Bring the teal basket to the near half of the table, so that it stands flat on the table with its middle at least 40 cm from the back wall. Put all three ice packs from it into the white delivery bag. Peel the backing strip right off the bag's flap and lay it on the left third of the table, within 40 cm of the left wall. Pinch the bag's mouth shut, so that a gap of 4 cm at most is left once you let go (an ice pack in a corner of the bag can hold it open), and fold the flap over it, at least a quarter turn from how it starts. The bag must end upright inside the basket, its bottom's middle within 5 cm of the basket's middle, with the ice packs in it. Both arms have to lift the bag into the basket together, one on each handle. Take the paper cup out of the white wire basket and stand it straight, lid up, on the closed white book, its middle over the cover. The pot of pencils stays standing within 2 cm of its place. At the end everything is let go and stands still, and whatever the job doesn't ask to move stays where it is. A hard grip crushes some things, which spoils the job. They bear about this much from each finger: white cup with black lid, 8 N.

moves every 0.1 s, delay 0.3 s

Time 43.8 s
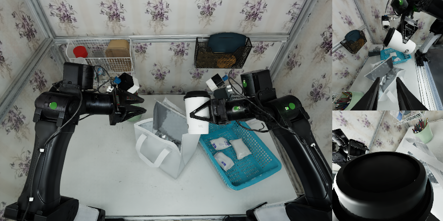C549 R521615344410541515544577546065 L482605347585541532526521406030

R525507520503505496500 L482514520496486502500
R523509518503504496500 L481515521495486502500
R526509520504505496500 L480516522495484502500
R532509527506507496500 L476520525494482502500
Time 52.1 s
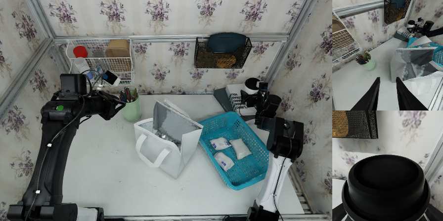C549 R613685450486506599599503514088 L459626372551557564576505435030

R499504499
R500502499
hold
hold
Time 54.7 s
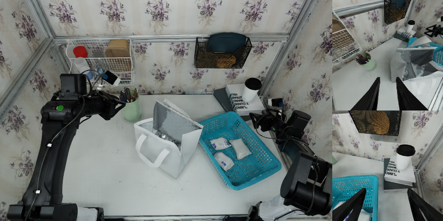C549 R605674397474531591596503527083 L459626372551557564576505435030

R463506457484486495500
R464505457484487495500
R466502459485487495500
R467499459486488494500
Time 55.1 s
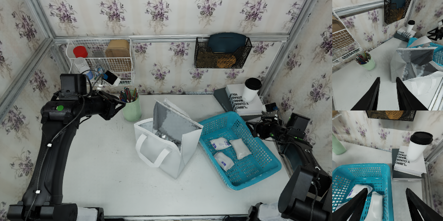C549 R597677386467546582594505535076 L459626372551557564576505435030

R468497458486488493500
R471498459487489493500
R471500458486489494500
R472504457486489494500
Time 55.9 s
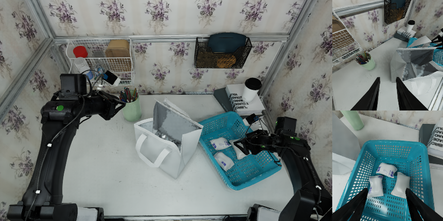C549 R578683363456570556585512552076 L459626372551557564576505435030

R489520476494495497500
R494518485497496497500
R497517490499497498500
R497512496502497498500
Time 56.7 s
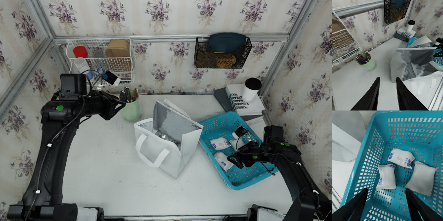C549 R572695352455579542581517556076 L459626372551557564576505435030

R498506498502497499500
R497507497501497499500
R497504497501497499500
R498500498
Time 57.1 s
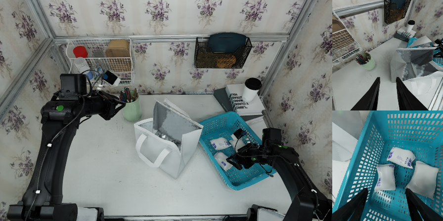C549 R572698352455579542581516557076 L459626372551557564576505435030

R498498498502497499500
R498497498
R497498497
R497498497
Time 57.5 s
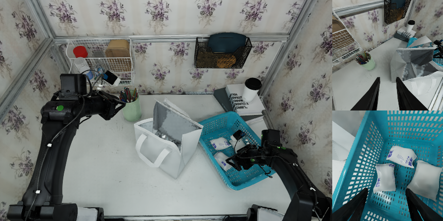C549 R572700352455579542581515557076 L459626372551557564576505435030

R497498497
R498498497
R498498497
R499498497
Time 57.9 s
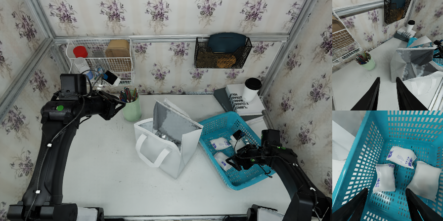C549 R572700352455579543580514558076 L459626372551557564576505435030

R499499497
R499500498
hold
hold
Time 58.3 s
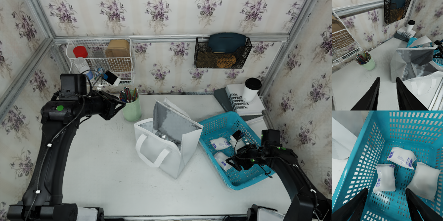C549 R571699352455578543580513559076 L459626372551557564576505435030

hold
hold
R494509503497498504500
R489518506494496507500
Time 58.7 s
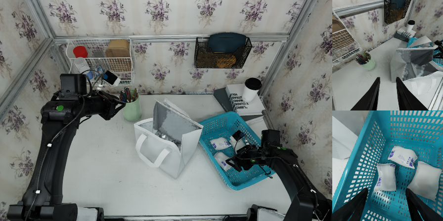C549 R571700351455579542580514559076 L459626372551557564576505435030

R487527508493496509500
R487529509495496508500
R491517508499497506500
R493514509502498504500
R496513509503499503500
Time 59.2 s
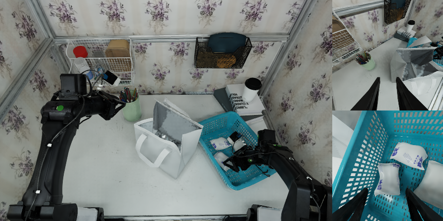C549 R569706351450579534577523560076 L459626372551557564576505435030

R496516507502500502500
R497512506
R497509507
R498508507
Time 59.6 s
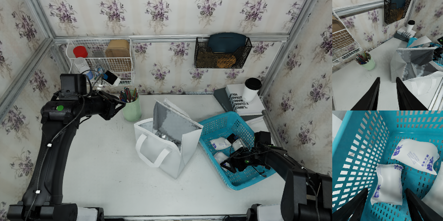C549 R567711352447578532575526561076 L459626372551557564576505435030

R498510505
R498512504
R498511504
R499511505
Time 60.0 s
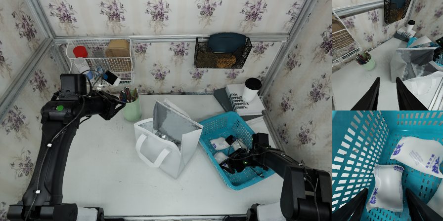C549 R566714353446578533574525562076 L459626372551557564576505435030

R500508505
R500506505501501501495
R501504505501501501495
R501503505501501500490
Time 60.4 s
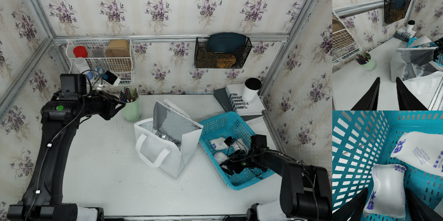C549 R565717353446578532574526562076 L459626372551557564576505435030

R502503505501501500490
R503503506501501499490
R503503505501502499490
R503503505501501499490
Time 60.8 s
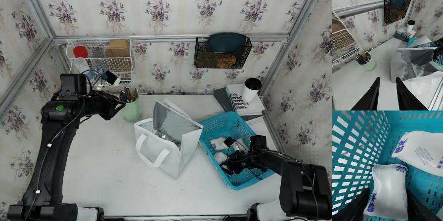C549 R565717352444577532573527562066 L459626372551557564576505435030

R504502504501501498490
R504502503500501498495
R503502502500501498495
R503502501500501498495
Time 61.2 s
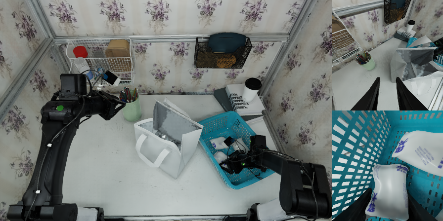C549 R565717353444576532573527562060 L459626372551557564576505435030

R503501501500501498505
R503501501
R502501501
R502501501
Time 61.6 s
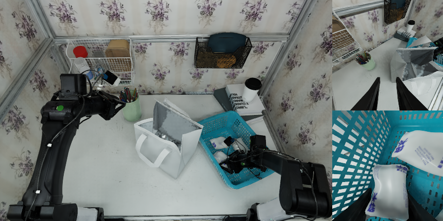C549 R565717354444576533573527562060 L459626372551557564576505435030

R502501501
R502501500
R502501500
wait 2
R501485500
R501470500
R501449500
R497432497
R491421493499497506500
R487420486497496507500
R483424481497493507500
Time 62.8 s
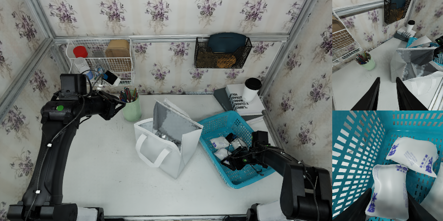C549 R568711357451579536577520561060 L459626372551557564576505435030

R480427478498491506500
R476429477502487504500
R475429478505484503500
R473430479508481501500
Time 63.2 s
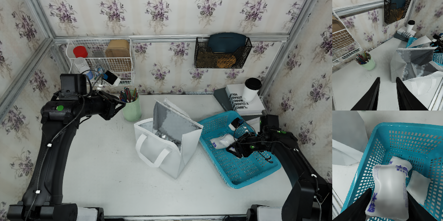C549 R569688360453579539577516561060 L459626372551557564576505435030

R473432479510480500500
R472435479511478498500
R472439479511478497500
R470445477510478497500
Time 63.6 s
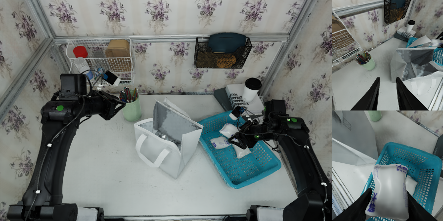C549 R566668359453578541570506571060 L459626372551557564576505435030

R468450474508479497500
R463459467505481498500
R460464463502484499500
R458476458498488500500
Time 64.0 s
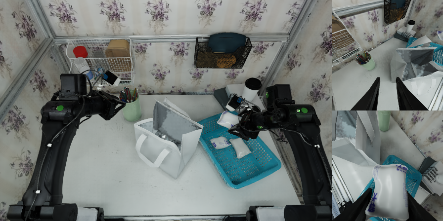C549 R561649358453576544556487582060 L459626372551557564576505435030

R459485457494493501500
R463491458492497502500
R463493462492500502500
R462493466494502503500
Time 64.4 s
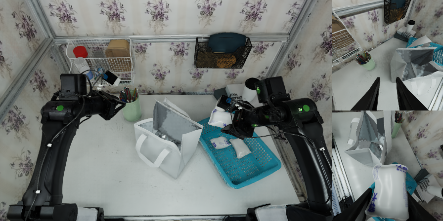C549 R549640351451577542541478588060 L459626372551557564576505435030

R466493472494502503500
R465496484495503503500
R462497495497504503500
R467497496498502503500
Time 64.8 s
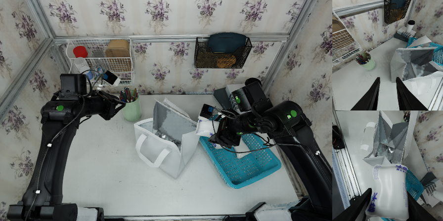C549 R537640341454581536537480591060 L459626372551557564576505435030

R466496504500502504500
R466494511502502505500
R466493512503500506500
R462495514503499505500
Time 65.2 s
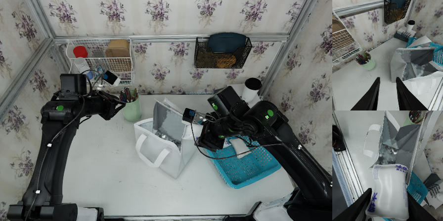C549 R527643341459584535538480590060 L459626372551557564576505435030

R462495516503498505500
R462493515503498505500
R465497516503500502500
R468501515503502498500
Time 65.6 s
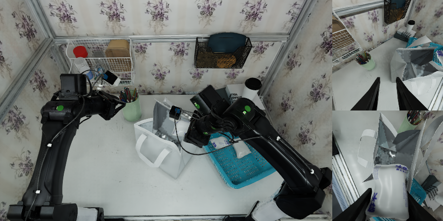C549 R518646347462584539539477589060 L459626372551557564576505435030

R476506514503505493500
R486512511502508488500
R496516506499507488500
R502516502497505490500
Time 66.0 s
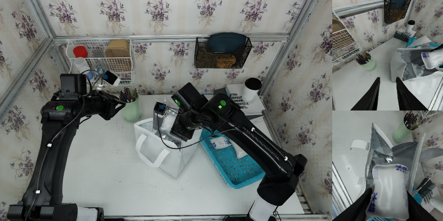C549 R507649356467584544540470587060 L459626372551557564576505435030

R505513498496503493500
R503509495495500497500
R501506494494498500500
R499505493494496501500
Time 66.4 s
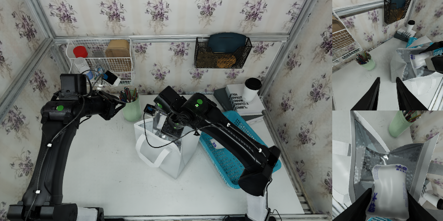C549 R504657362483586548541462583059 L459626372551557564576505435030

R498507493494495501500
R497510493493495501500
R497512494492495501500
R496511495492495502500
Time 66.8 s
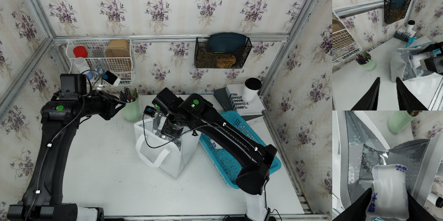C549 R505659363486587548540461583059 L459626372551557564576505435030

R496508494493495502500
R496506492494495503500
R496503491494496503500
R496502491494496504500
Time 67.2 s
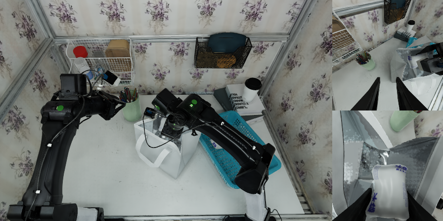C549 R505662363488588546538462584059 L459626372551557564576505435030

R496498491495496504500
R496499491495497504500
R497498492496497504500
R498498494496498503500
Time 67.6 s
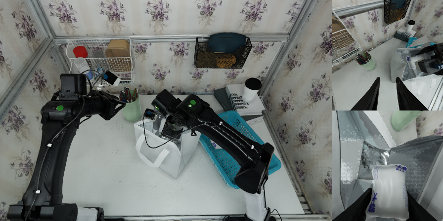C549 R505663363488589545537462585059 L459626372551557564576505435030

R500497495498499502500
R501497496
R502496497
R502496498
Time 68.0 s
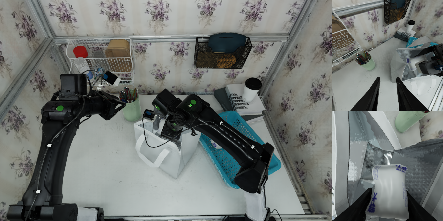C549 R504664362485590541536466587059 L459626372551557564576505435030

R502496498
R502496498
R502496499
R501496499
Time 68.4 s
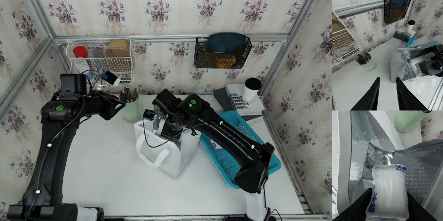C549 R504664361484590540536467588059 L459626372551557564576505435030

R501497499
hold
hold
hold
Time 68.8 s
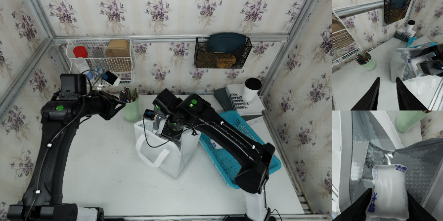C549 R504663361484590540536467587059 L459626372551557564576505435030

R500502501
R500502501
R500502501
R500502501
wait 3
R496508502495501501500
R493514503490502502500
R491520505488502503500
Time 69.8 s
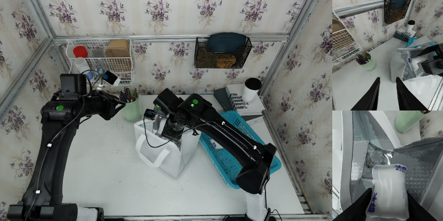C549 R505662361484590541536467587059 L459626372551557564576505435030

R490526507487501503500
R493531506491496500500
R494530506496492498500
R496530506500490495500
R498524508503490494500
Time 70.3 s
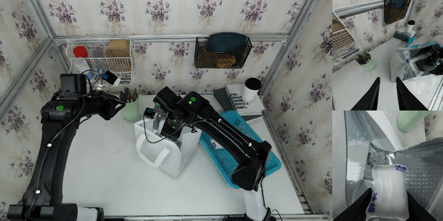C549 R504666362483592535538474589059 L459626372551557564576505435030

R500518509504492493500
R502517508504495491500
R503522505499497491500
R504531502495499490500
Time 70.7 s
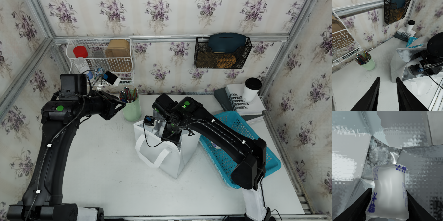C549 R505676363487594530529474592059 L459626372551557564576505435030

R502541500492500490500
R502548497491500491500
R502539497492500493500
R501534497494500496500
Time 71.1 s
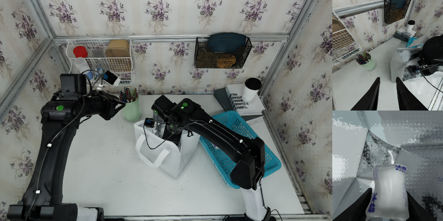C549 R506679364492594532526471592059 L459626372551557564576505435030

R497528499495500498500
R497530498495500498500
R496523498496500499500
R495523497495500500500
